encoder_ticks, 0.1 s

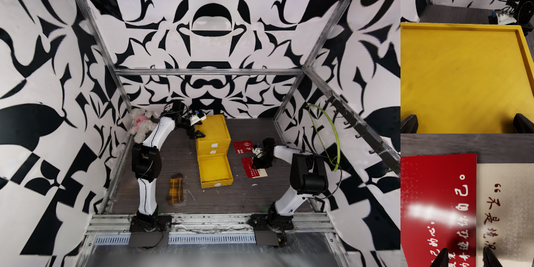R joints -4 100 56 -40 -9 -11, 306 -301 18, 10 15 -98, 13 -98 -14, 31. L joints -15 117 110 -50 50 50, 438 49 235, 13 -83 -55, -99 -15 0, 89. Camera -127 76 894, 63 -2 -78, -1 -100 2
2008,3182,2680,1590,1945,1918,31,1873,3382,3305,1479,2617,2620,89

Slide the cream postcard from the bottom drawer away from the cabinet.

1979,3176,2698,1595,1970,1909,10,1874,3393,3301,1461,2594,2632,90
